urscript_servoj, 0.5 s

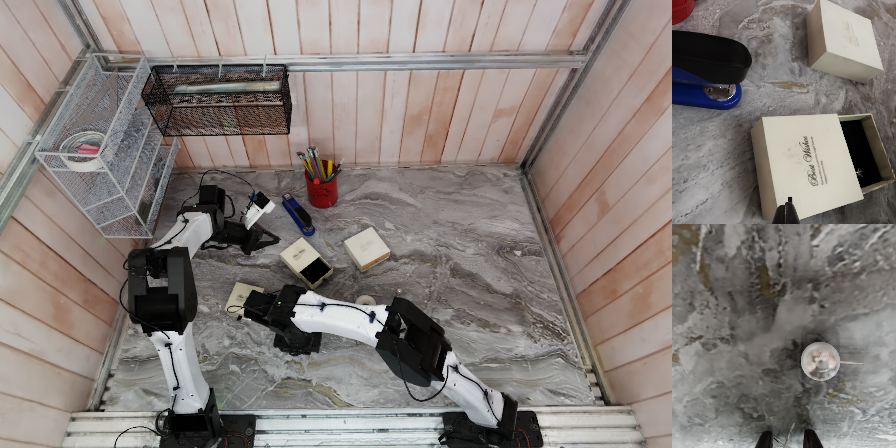R joints 67 135 110 -66 0 74, 180 107 15, -1 -2 -100, -14 -99 2, 17. L joints 2 121 87 -42 54 42, 440 183 83, 17 -79 -58, -77 -47 42, 0. Camera -105 7 968, 56 1 -83, -1 -100 -2
servoj([1.1653, 2.3492, 1.9285, -1.1574, 0.0057, 1.2999]) # right
rq_move(207) # right
servoj([0.0374, 2.1158, 1.5260, -0.7403, 0.9385, 0.7268]) # left
rq_move(255) # left

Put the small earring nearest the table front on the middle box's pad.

servoj([1.1626, 2.3596, 1.9326, -1.1505, 0.0056, 1.2972]) # right
rq_move(243) # right
